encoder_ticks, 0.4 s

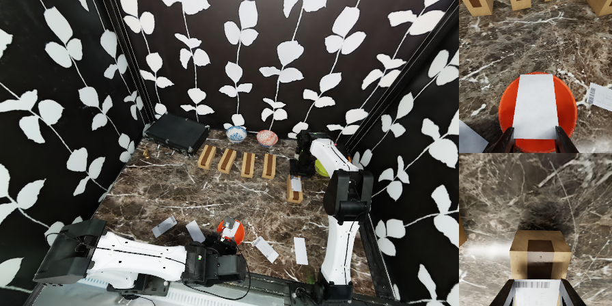R joints 5 129 111 -73 1 8, 434 -272 66, -1 -1 -100, -8 -100 1, 40. L joints -85 81 43 -27 -44 -54, 139 23 97, 70 -24 -67, -34 -94 -2, 40. Camera -61 19 797, 64 2 -77, 7 -100 3
2110,3514,3316,1217,2054,2143,40,1079,2968,2538,1742,1549,1434,40

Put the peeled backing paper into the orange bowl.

2104,3515,3307,1224,2048,2141,28,1079,2968,2538,1742,1549,1434,28
